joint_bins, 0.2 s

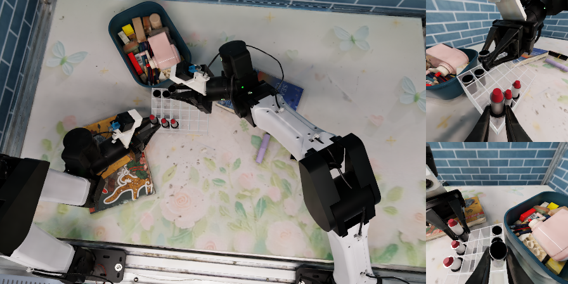R joints 33 138 99 4 -52 -30, 427 122 85, 0 94 -35, 100 0 0, 19. L joints -4 111 19 73 40 12, 348 173 56, 68 -69 -26, -71 -70 1, 20. Camera 152 5 750, 23 2 -97, 9 -100 0

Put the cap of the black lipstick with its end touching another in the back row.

129 128 127 129 128 129 41 128 128 128 129 128 128 43
